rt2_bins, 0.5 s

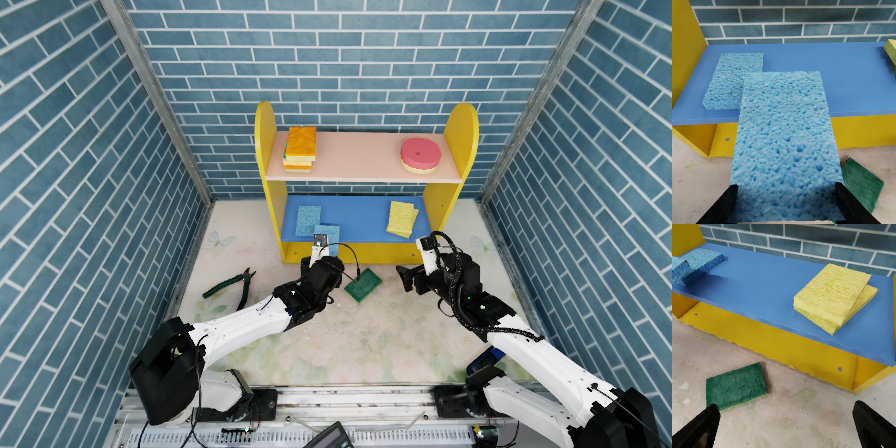R 309 -166 199, 81 35 -47, 40 -92 0, 93. L 329 83 192, 88 -10 -46, -10 -99 3, 63. Camera -118 59 894, 63 -1 -77, -1 -100 0

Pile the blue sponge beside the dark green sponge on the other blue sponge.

0 128 128 129 128 127 128 1 170 146 134 131 137 133 146
